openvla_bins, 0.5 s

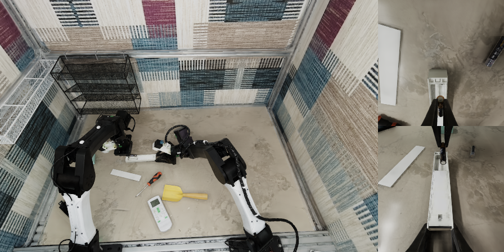R -156 158 1006, -88 33 34, -5 -78 63, 28. L -294 134 969, 2 61 80, -5 -79 61, 8. Camera 891, -1 -63 -78

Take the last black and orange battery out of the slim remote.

128 128 128 128 128 128 0 129 128 128 129 130 129 9
